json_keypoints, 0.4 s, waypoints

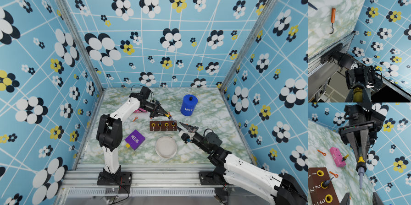R 232 -80 233, 71 71 -2, 51 -49 71, 28. L 315 -5 229, -27 -91 -31, 37 -40 84, 11. Camera -116 65 884, 62 0 -78, 0 -100 -1
{"right": {"points": [147.3, -164.9, 236.2, 220.0, -68.5, 216.3, 244.7, -92.1, 250.6]}, "left": {"points": [347.4, 104.4, 266.4, 320.8, -11.0, 241.8, 309.1, 1.5, 215.6]}}

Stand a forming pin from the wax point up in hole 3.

{"right": {"points": [146.4, -165.3, 236.3, 219.4, -68.6, 219.2, 243.2, -92.5, 253.1]}, "left": {"points": [340.3, 104.6, 271.7, 309.5, -8.6, 244.8, 301.6, -0.8, 228.1]}}
